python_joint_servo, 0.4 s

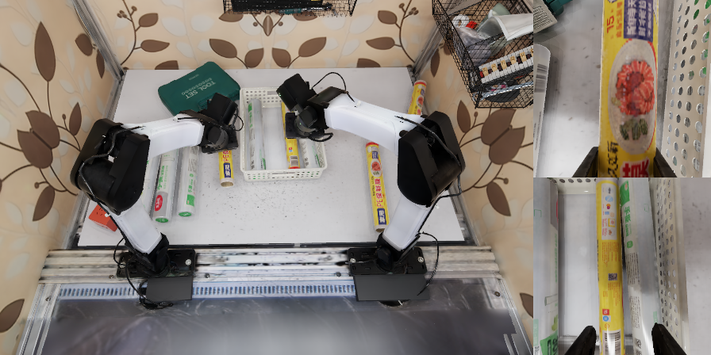R joints 38 101 77 -43 17 34, 354 -90 129, 47 1 -88, 1 -100 0, 48. L joints -32 97 59 -26 -10 -36, 352 139 73, 46 -6 -88, 11 -99 13, 39. Camera -194 17 839, 48 -1 -88, -1 -100 0
right.servo_j([0.660, 1.756, 1.337, -0.748, 0.301, 0.595])
right.gripper.move(0.048)
left.servo_j([-0.561, 1.694, 1.022, -0.461, -0.180, -0.626])
left.gripper.move(0.039)

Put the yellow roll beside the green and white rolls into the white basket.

right.servo_j([0.415, 1.277, 0.862, -0.733, 0.223, 0.413])
right.gripper.move(0.056)
left.servo_j([-0.676, 1.787, 1.524, -0.902, -0.241, -0.679])
left.gripper.move(0.028)
